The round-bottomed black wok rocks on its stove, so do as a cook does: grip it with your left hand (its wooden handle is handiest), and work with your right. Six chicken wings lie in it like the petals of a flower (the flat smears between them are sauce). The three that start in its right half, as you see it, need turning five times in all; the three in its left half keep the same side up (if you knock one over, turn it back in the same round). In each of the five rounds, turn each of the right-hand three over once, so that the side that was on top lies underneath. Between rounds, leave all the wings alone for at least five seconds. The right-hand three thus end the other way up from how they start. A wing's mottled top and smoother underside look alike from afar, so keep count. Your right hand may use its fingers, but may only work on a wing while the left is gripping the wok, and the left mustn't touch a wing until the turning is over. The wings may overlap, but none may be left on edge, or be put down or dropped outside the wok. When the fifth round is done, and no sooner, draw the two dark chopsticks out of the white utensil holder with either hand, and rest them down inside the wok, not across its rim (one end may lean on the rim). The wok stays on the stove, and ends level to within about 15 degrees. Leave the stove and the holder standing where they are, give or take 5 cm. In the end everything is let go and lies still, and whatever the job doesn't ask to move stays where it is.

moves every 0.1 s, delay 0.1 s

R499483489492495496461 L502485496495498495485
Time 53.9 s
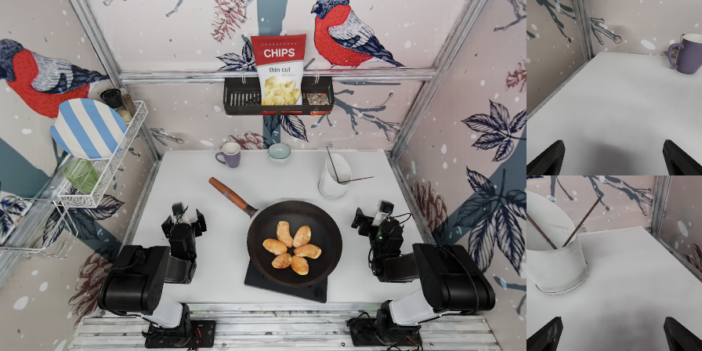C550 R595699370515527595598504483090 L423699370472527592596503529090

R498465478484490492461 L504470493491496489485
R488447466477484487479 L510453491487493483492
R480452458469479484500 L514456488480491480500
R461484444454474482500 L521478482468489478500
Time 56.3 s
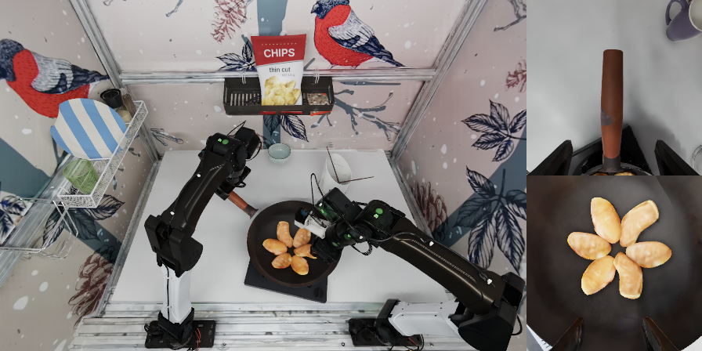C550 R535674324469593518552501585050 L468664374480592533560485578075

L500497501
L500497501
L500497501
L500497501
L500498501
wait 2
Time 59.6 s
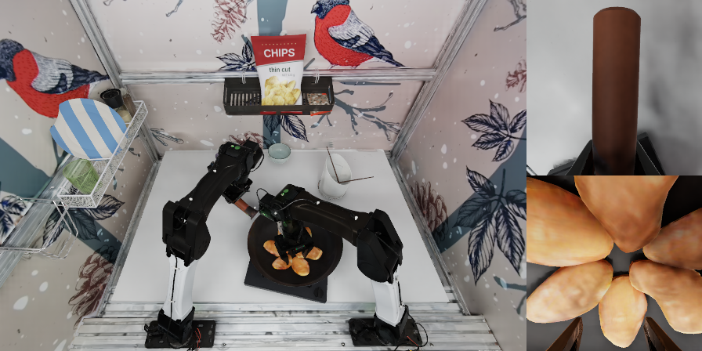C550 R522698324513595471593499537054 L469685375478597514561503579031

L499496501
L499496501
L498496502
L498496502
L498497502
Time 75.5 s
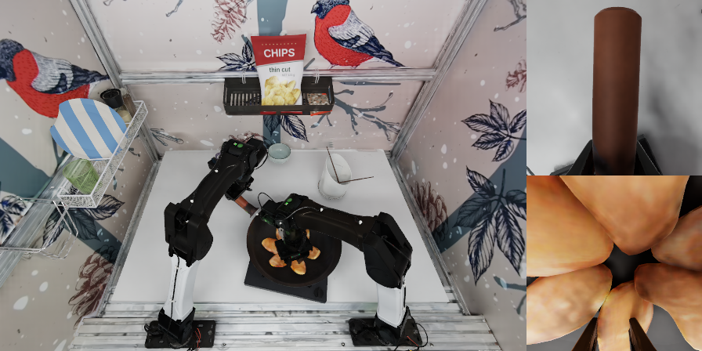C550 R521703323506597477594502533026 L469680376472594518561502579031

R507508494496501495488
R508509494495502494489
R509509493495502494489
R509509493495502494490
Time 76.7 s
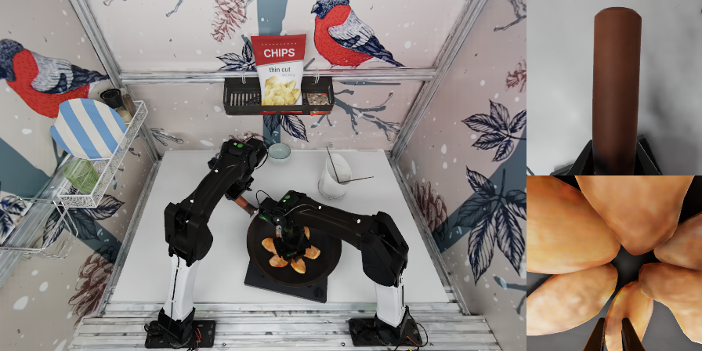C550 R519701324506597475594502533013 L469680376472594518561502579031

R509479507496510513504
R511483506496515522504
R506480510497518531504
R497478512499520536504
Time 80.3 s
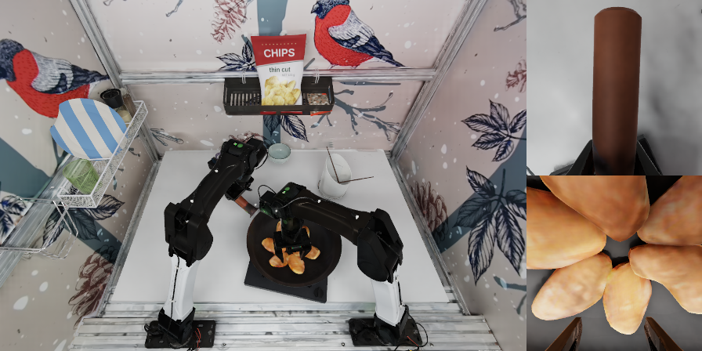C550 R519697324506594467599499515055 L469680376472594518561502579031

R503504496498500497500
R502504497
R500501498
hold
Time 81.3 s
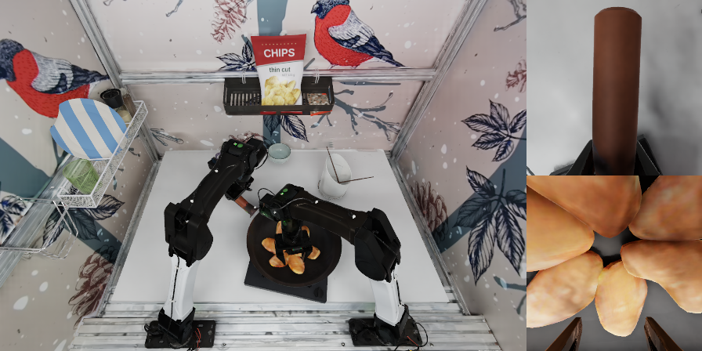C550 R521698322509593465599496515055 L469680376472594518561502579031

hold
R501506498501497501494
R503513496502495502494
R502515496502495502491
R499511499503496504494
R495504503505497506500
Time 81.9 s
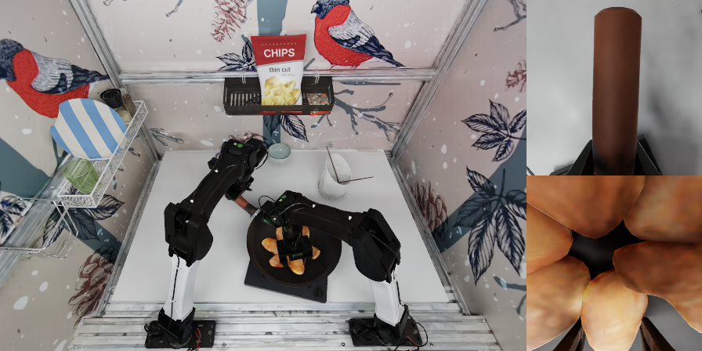C550 R523703319513592463598493517046 L469680376472594518561502579031

R495505502504497505500
R496504503503498504500
R496504503502498503500
R496503503502498503500
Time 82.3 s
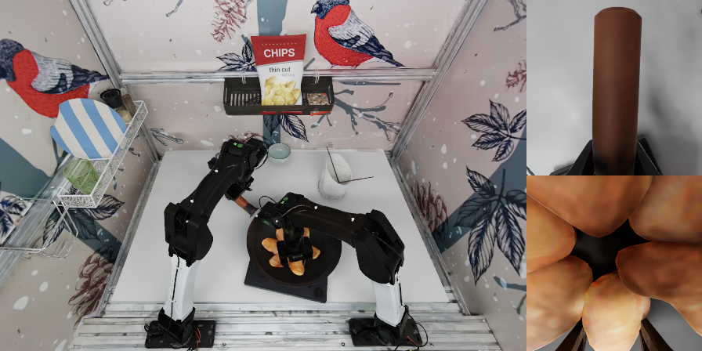C550 R523704319511593465598495518044 L469680376472594518561502579031

R496503503502498503500
R496503503502498503500
R496503503502498503500
R496503503501498503500
R496503503501498502500
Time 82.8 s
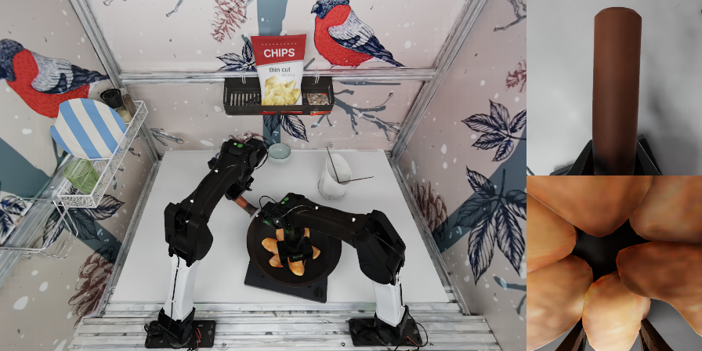C550 R523704319511593466598495518044 L469680376472594518561502579031

R496503503
R496503502
R497503502
R497503502
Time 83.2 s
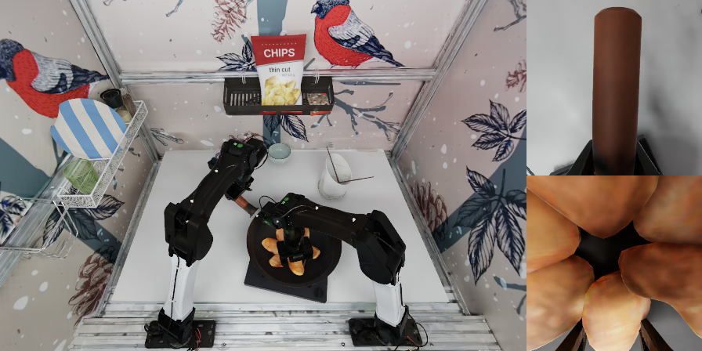C550 R523704319511594466598496520044 L469680376472594518561502579031

R498502501
R498502501
R498502501
R498502501
R498502501
R498502501
R498502501
R498502501
R498502501
R498502501
R498501501500500500494
R498501501500501500494
R499500501500501500488
R499498501500501500488
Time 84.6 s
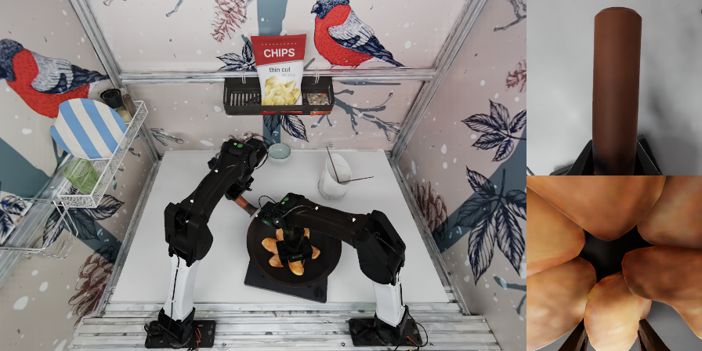C550 R522704320510594467598496520040 L469680376472594518561502579031

R500496502499501499488
R501494502499501499488
R502492502499501499488
R502491503498501498488
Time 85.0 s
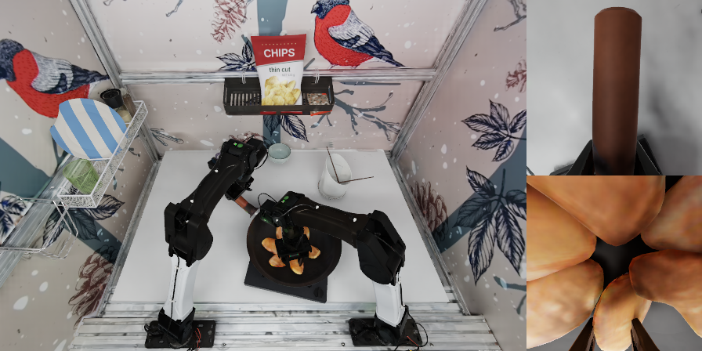C550 R521703321509595469598498520028 L469680376472594518561502579031

R502482505498501498488
R502474509497501498488
R505477506497501498489
R509483501496501497491
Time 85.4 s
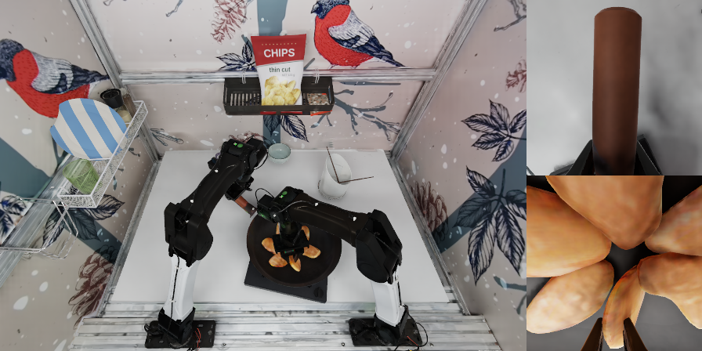C550 R518699324507596472598499521014 L469680376472594518561502579031

R515488495495501495493
R516489494495502494494
R515488494495502495495
R515488495495502495495
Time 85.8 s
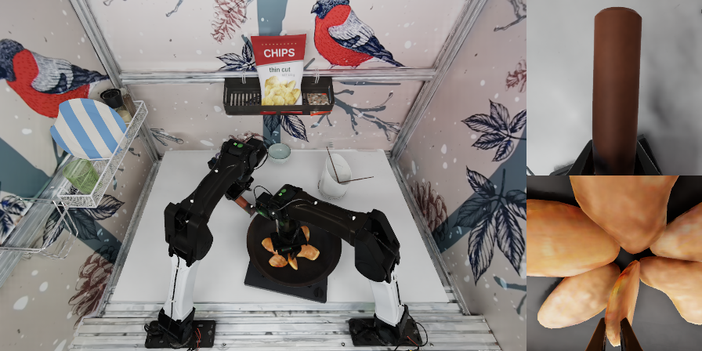C550 R517699325506596472598500522011 L469680376472594518561502579031

R514489495495502495504
R512491494496502496500
R510494493496501496500
R507496494497500497500
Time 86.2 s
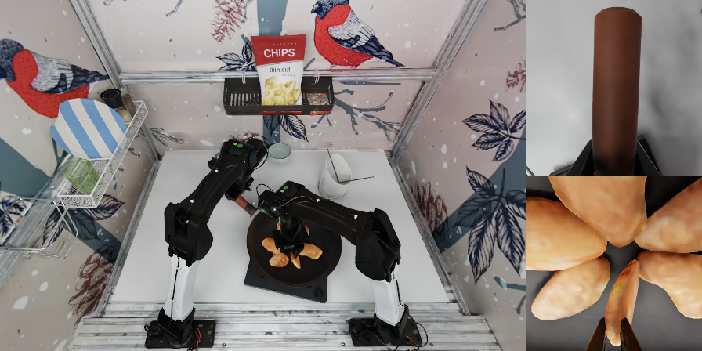C550 R519696325508595470598498520011 L469680376472594518561502579031

R504497496
R501498498
hold
R498500501
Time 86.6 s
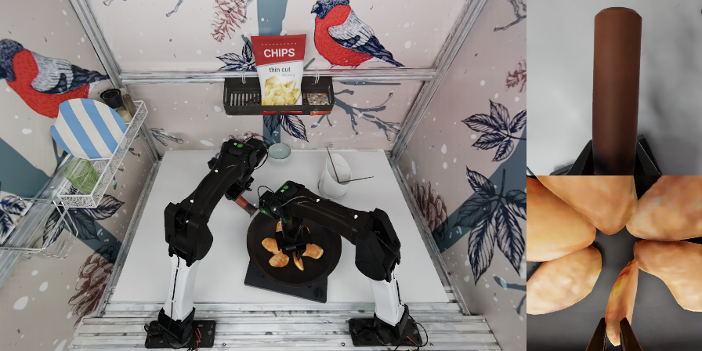C550 R521696323511594467598496520010 L469680376472594518561502579031

R497500502
R498500502
R498501501
R498501501
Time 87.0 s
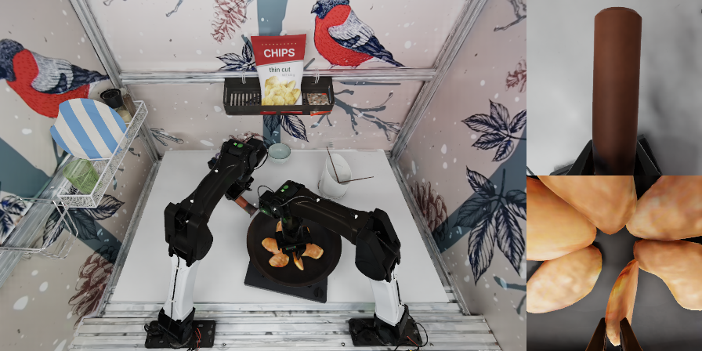C550 R521695323511594467598496520010 L469680376472594518561502579031

R498501501
R498501501
R498501501
R498499501499503510500
R497497502498505519500
R498493502497507528500
R495486503498509536500
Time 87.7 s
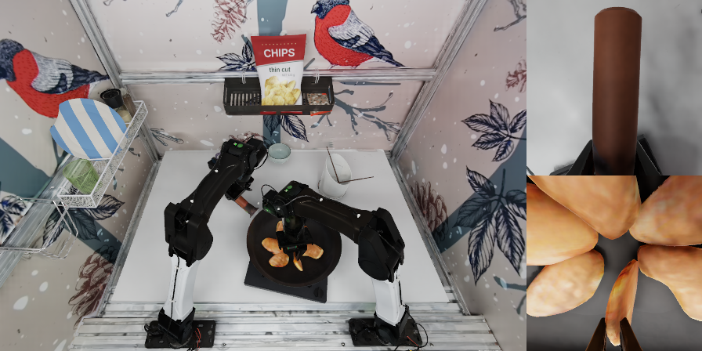C550 R521697324502593464599504516010 L469680376472594518561502579031

R492484502498508539500
R489484502498508541500
R488487501499507540500
R487489499500506540500
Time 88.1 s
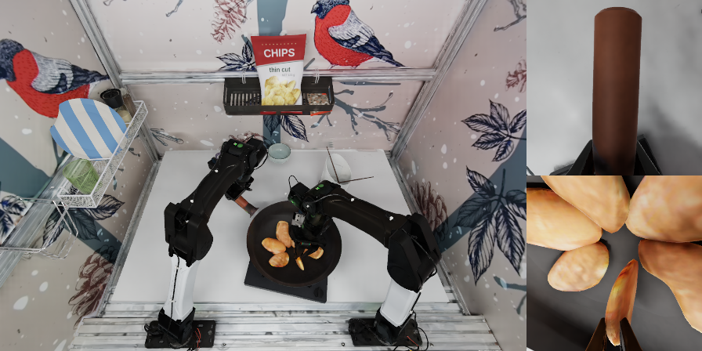C550 R524694324467587463593537503010 L469680376472594518561502579031

R487489499502503530500
R486488501503501521500
R486488504504499514500
R490491501503499509500
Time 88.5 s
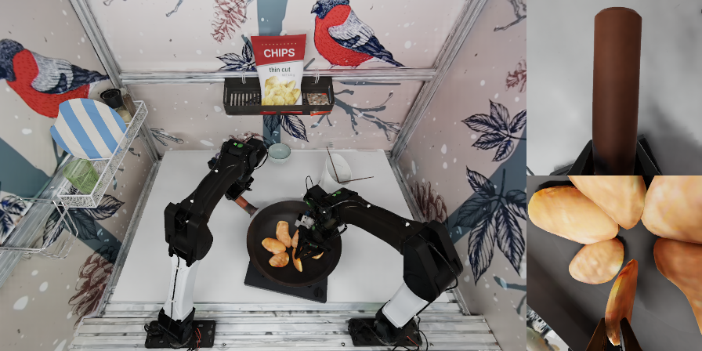C550 R523693324447577464583556497010 L469680376472594518561502579031

R494493499502499506500
R496494499502499505500
R497495498502499504500
R499497498501499503500
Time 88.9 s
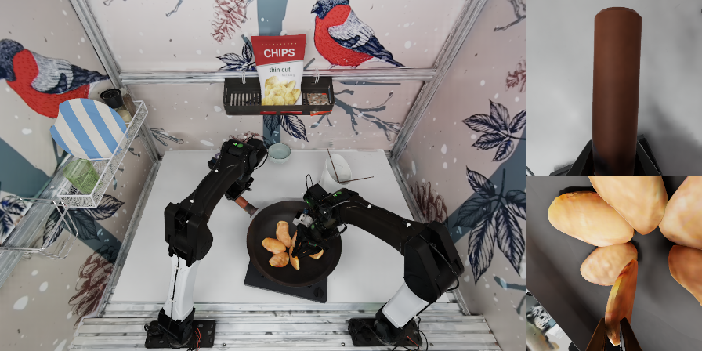C550 R521691325443574466579561498010 L469680376472594518561502579031

hold
hold
hold
hold
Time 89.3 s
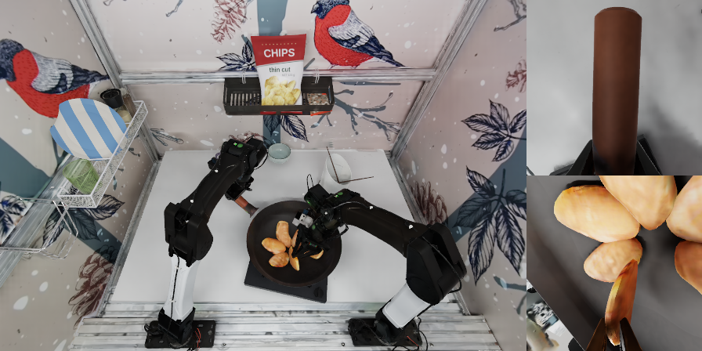C550 R521690324441573465578563499010 L469680376472594518561502579031

hold
R502508498504506503500
R505515496507512506500
R507513498507511505500
R505505508505509504500
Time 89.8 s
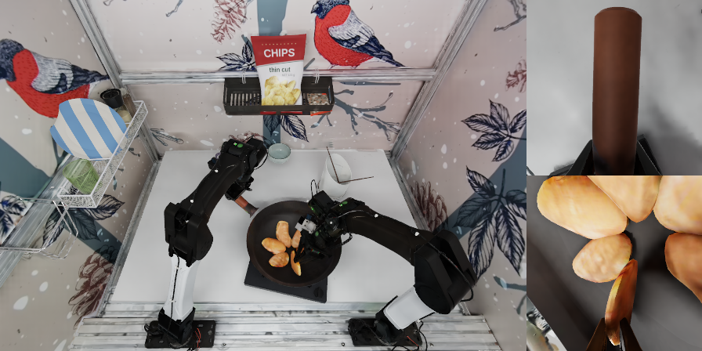C550 R523694321437572471576565499010 L469680376472594518561502579031

R506506512501506501500
R509509510500504500500
R505504507499502499516
R500500505500501499516
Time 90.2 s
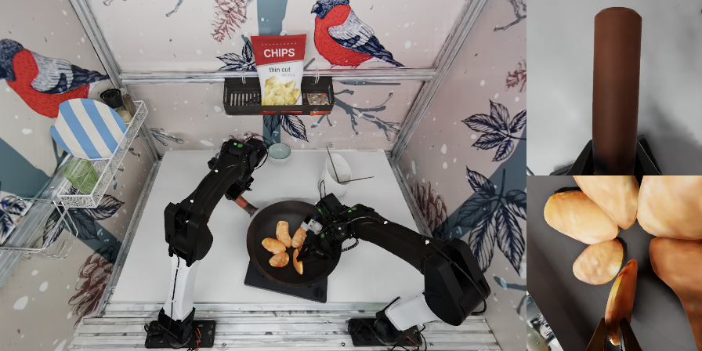C550 R525694323433571477573568496012 L469680376472594518561502579031

R497495506501498495521
R496490508503497492511
R498488510510490486515
R502492507516483481509
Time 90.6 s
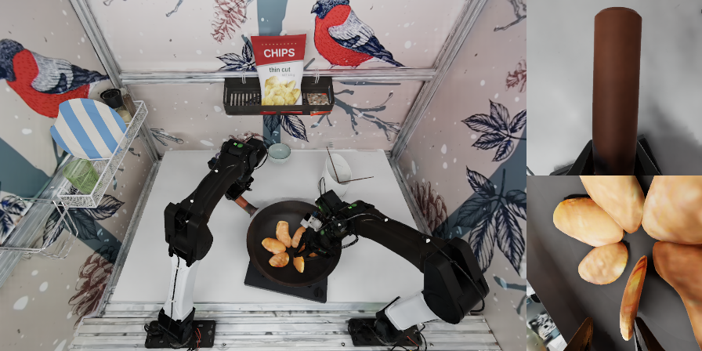C550 R524691324435572477574567499038 L469680376472594518561502579031

R509500508520476475505
R516507511522472470500
R521515514523467466500
R524519515523463464500
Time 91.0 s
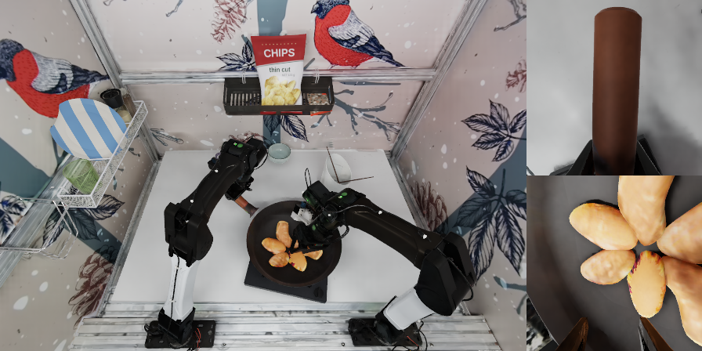C550 R523688327454586481581550530044 L469680376472594518561502579031

R526521515520460462500
R527520516518458461500
R527519515514458461500
R526518514512459461500
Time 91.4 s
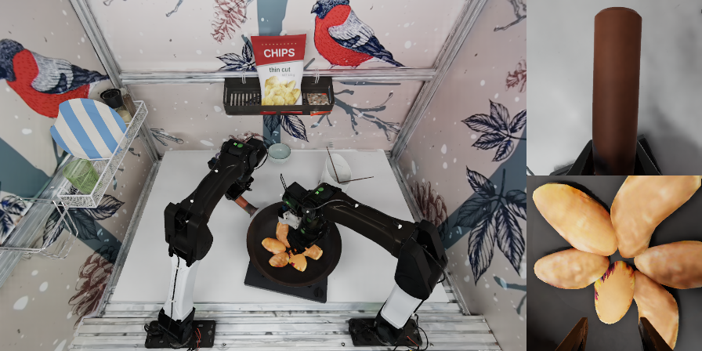C550 R526694330489599488572517567044 L469680376472594518561502579031

R525515512508462462500
R523513510506464464500
R520507509504475473500
R517502507503485481500
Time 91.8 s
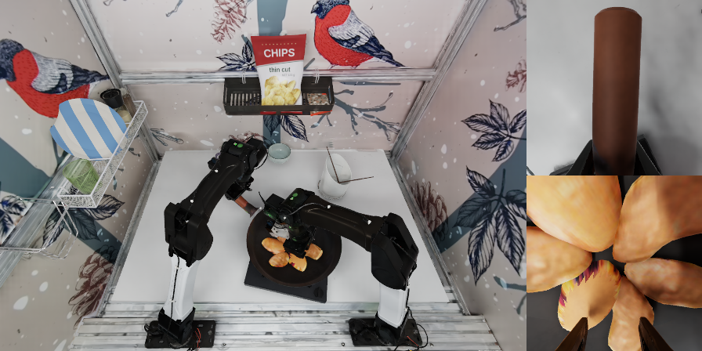C550 R529699332518598495547496588044 L469680376472594518561502579031

R514497507503493488500
R510497506502496491500
R507499505502498492500
R506499504501498493500
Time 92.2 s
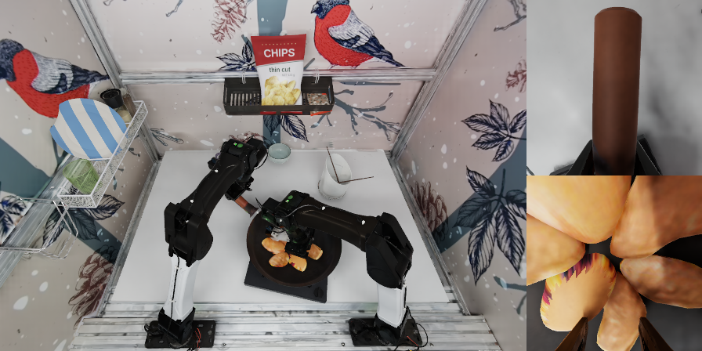C550 R532699332529596499536490593044 L469680376472594518561502579031

R505500503501499494500
R505501501500499496500
R503500500
R500500499
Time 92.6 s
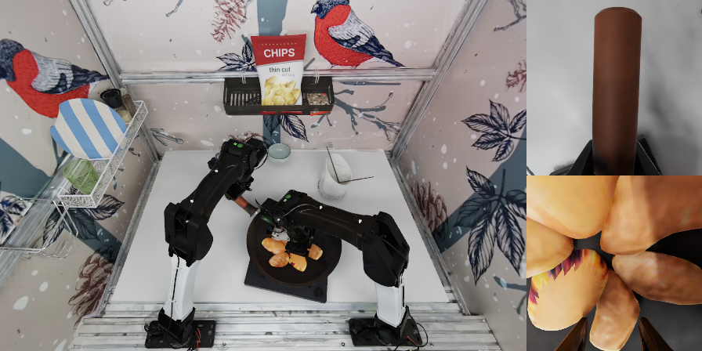C550 R533699334534594501534487593044 L469680376472594518561502579031

hold
hold
hold
hold
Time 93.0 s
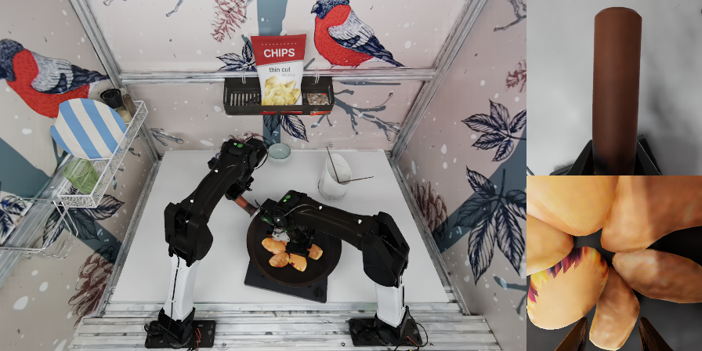C550 R533699333534594501533487593044 L469680376472594518561502579031

hold
R498497501506511501511
R498493501511521502511
R496490504516532504506
R496488506520539505500
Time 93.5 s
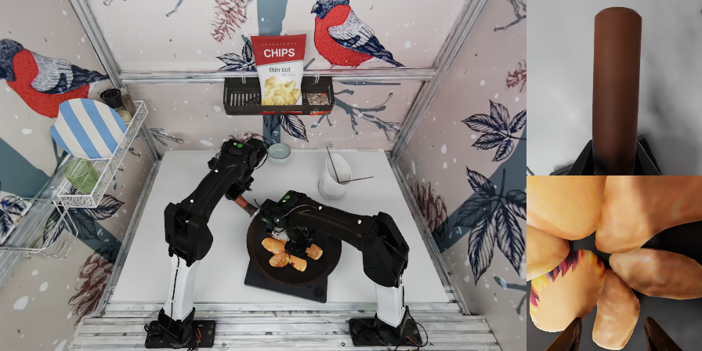C550 R533699333534594502542483589055 L469680376472594518561502579031

R494487510523545506500
R493487511525549507500
R492489514527552509500
R491492515527554510500
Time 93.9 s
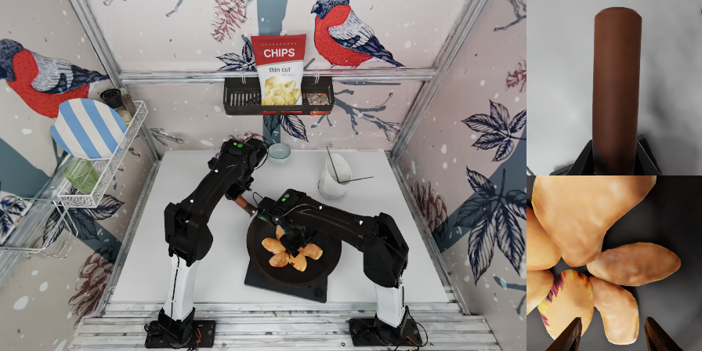C550 R530697336532595507574471561055 L469680376472594518561502579031

R491495517528555512500
R488497519528555513500
R488501519528555514500
R488503520528554515500
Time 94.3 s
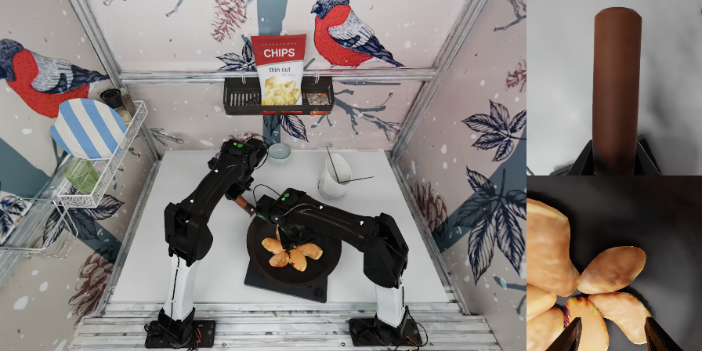C550 R528696339530595513595469510055 L469680376472594518561502579031

R490507519526552515500
R493509518525550515500
R497512515522547514500
R500513513521544514500
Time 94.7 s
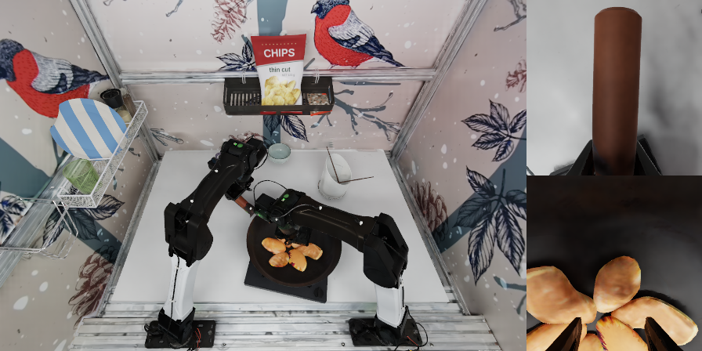C550 R525697343526595520592482465055 L469680376472594518561502579031

R500508511516532511500
R500502510512521508500
R500496509509512505500
R501496508507507503500
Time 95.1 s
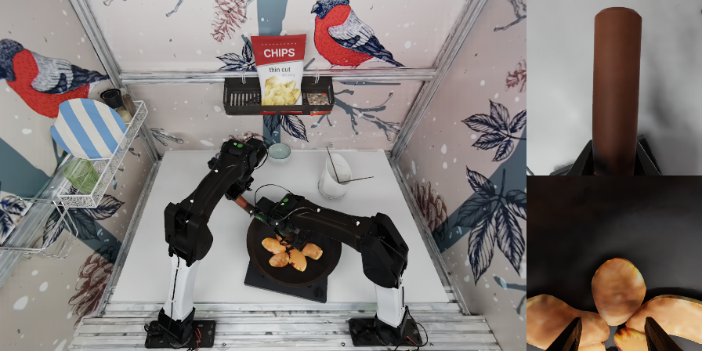C550 R524701345525594523576496435055 L469680376472594518561502579031

R503496507506505502500
R503496506506503502500
R503496505505502501500
R503495503503501501500
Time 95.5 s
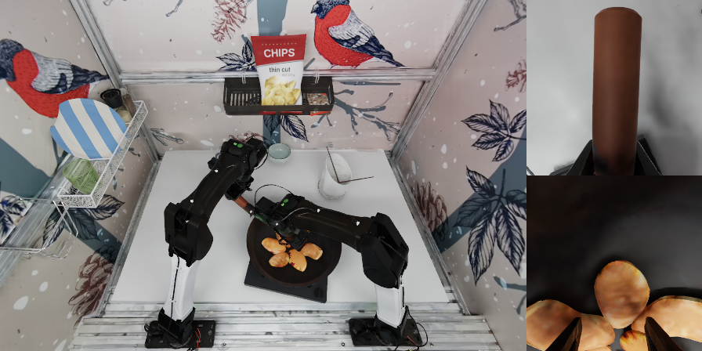C550 R524701346525594525573499432055 L469680376472594518561502579031

R501494503
R501496501
hold
hold
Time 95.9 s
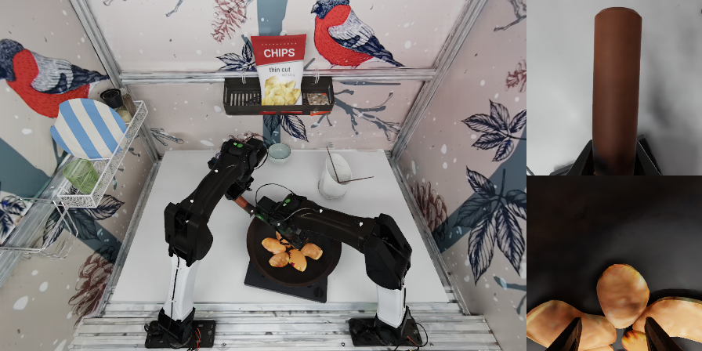C550 R525700347524593528573502431055 L469680376472594518561502579031

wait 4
R505501502500497494494
R509502504501494489494
R510506505501494490495
R509511506500495492500
